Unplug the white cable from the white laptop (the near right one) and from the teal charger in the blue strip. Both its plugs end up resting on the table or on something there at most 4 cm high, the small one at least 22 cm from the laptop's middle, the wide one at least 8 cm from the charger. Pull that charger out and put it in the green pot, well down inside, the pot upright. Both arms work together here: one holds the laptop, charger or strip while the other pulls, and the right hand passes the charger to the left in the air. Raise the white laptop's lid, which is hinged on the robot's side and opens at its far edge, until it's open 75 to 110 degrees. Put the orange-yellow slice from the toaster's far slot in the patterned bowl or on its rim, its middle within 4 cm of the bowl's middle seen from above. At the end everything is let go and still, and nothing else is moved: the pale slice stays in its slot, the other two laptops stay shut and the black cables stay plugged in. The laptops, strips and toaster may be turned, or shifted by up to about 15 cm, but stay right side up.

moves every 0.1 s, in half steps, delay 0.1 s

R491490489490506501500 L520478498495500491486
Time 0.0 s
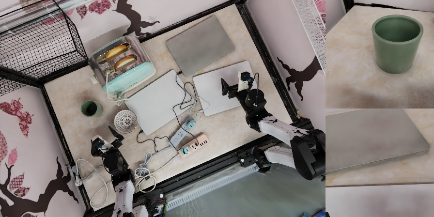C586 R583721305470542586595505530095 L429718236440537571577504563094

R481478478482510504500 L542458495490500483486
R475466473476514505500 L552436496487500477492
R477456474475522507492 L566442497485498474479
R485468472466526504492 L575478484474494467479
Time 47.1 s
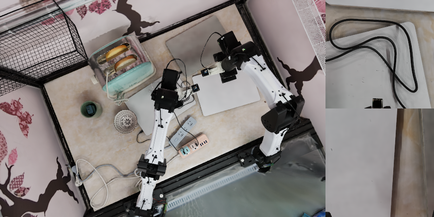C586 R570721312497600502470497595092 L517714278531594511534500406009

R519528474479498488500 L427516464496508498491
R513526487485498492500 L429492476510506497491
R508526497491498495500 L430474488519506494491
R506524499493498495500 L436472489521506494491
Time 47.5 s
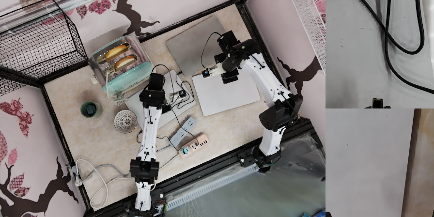C586 R572721309501600495470505595092 L505724270530596500533490406009

R506522501494498497500 L454488499520506496491
R504514502 L470502503518506496491
R504504504 L485508506514508496491
L493492507514506496491
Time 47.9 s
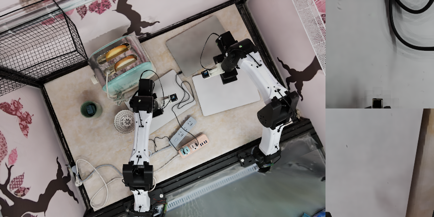C586 R572724309502600491470509595092 L497729268530595503533493406009

L495484511514504496491
L495486509512502497491
L494486505510502497491
L494486503508502497491
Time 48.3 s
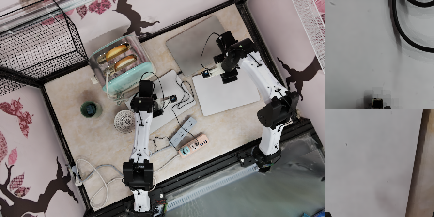C586 R573724309502600492469509595092 L497733268531595505532495405009

L494486503508502497491
L494486503508502497491
L494492501506502497491
L494494501506502497491
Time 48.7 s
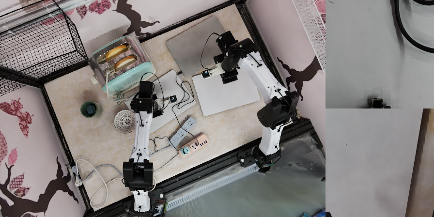C586 R573724309502600492469509595092 L497734269531595506532496405009

L494494501506502497491
L494494501
L494494501
L494494501
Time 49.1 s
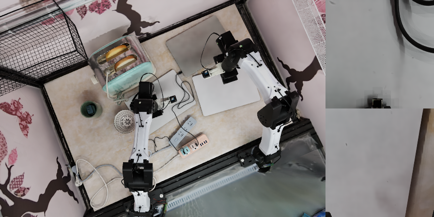C586 R573724309502600492469509595092 L497734269532595507532496405009

L494494501
L494494501
L494494501
L494494501
